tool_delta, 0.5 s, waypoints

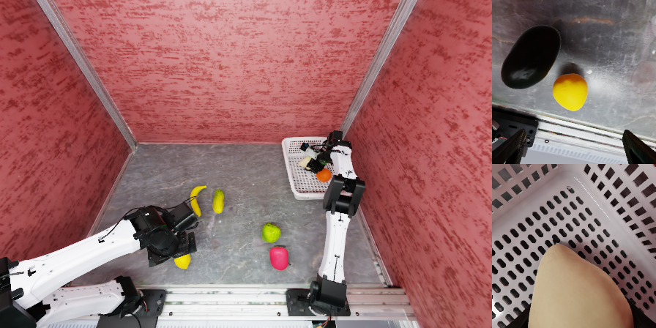R 337 772 634, -28 88 39, 58 -16 79, 61. L -224 693 179, 1 100 -1, 95 -1 32, 90. Camera 800, 1 77 63, 100 -1 0

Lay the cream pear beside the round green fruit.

R559490360464509518496 L500500500500500500501
